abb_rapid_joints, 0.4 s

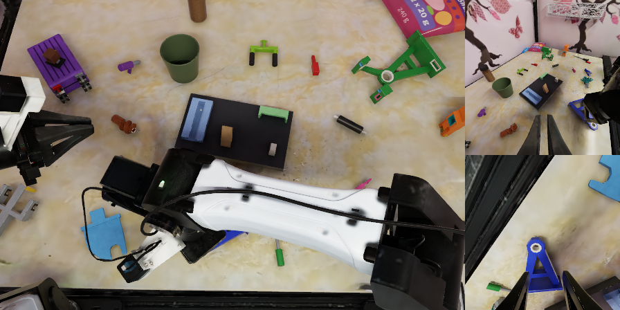R joints 70 120 99 -67 -2 -61, 135 87 75, -1 6 -100, 76 65 3, 45. L joints 21 66 52 -57 72 70, 251 231 236, 44 -85 -30, -89 -46 0, 9. Camera -2 12 712, 41 1 -91, 1 -100 -1
T_ROB_R: MoveAbsJ [69.6,119.5,99.2,-66.7,-2.1,-60.8], vmax, fine, tool0;
T_ROB_R: g_MoveTo 44.7;
T_ROB_L: MoveAbsJ [20.9,66.4,52.4,-56.9,72.1,69.7], vmax, fine, tool0;
T_ROB_L: g_MoveTo 9.1;

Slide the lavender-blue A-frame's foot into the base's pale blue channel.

T_ROB_R: MoveAbsJ [73.0,122.3,100.1,-67.3,0.1,-60.9], vmax, fine, tool0;
T_ROB_R: g_MoveTo 45.6;
T_ROB_L: g_MoveTo 8.4;
